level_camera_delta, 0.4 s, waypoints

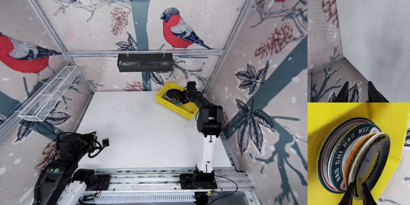R 213 695 633, -28 75 60, -32 -66 68, 16. L -355 620 267, -1 57 82, 0 82 -57, 30. Camera 795, -1 77 64, 100 1 0

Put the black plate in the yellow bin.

R504493495493501497499 L500500500500501500501
